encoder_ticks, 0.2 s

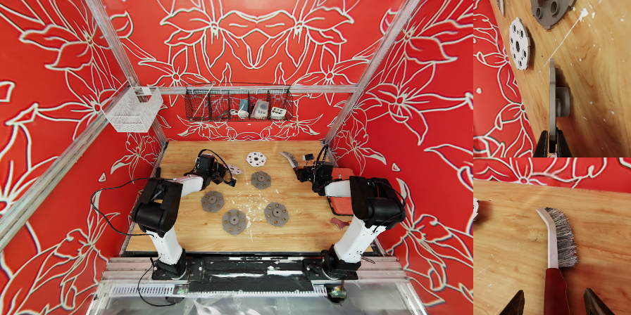R joints -4 110 46 30 -15 -9, 468 -300 59, 83 19 -52, 22 -98 -1, 57. L joints -15 106 56 9 18 103, 440 130 83, 61 -49 -62, -51 35 -79, 6. Camera -60 64 791, 64 1 -76, 0 -100 -1
1998,3294,2567,2388,1881,1946,57,1872,3250,2680,2155,2256,3221,6

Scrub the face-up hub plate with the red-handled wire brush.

1998,3294,2567,2388,1881,1946,56,1872,3268,2677,2207,2234,3213,0
